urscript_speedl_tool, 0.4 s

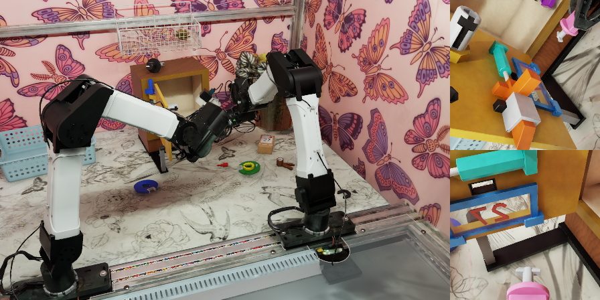R -91 598 1135, -93 37 -5, -3 6 100, 20. L -124 538 981, -34 36 87, 65 76 -6, 50. Camera 715, 0 51 86, 100 0 0

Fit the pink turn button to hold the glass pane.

speedl(in_tool([0.039, 0.003, 0.038, 0.34, 0.14, -0.19]), a=5) # right
rq_move(255) # right
speedl(in_tool([-0.001, -0.001, -0.001, 0.01, 0.00, 0.00]), a=5) # left
rq_move(119) # left
